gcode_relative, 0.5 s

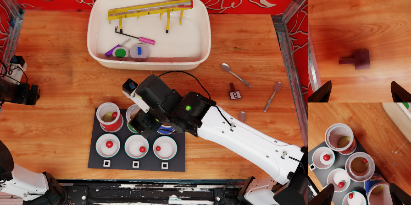R 238 27 164, 30 41 -86, 80 -60 0, 86. L 329 445 64, 30 0 -96, -10 -99 -3, 87. Camera -12 18 860, 38 -3 -93, 1 -100 3

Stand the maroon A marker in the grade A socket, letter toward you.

T1 G91 G1 X0.0 Y0.0 Z0.0 A0.0 B0.0 C0.0 S87.8
T2 G91 G1 X10.5 Y5.5 Z-1.1 A0.8 B1.3 C1.9 S87.8
